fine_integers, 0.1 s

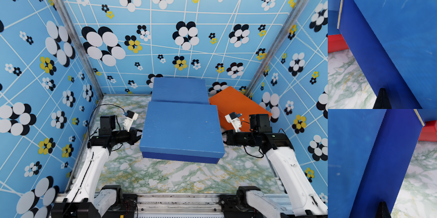R 231 -178 249, 36 73 -58, 27 -67 -69, 0. L 260 170 236, 39 -82 -42, -57 -57 59, 0. Camera -118 73 885, 63 0 -77, 1 -100 0
23106,-17843,24859,-22444,-1258,-5632,0,25994,17043,23564,20550,-4415,8269,0

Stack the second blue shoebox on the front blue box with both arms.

22198,-16261,31147,-21187,-2177,-5036,0,24936,14926,30484,19583,-5127,8262,0
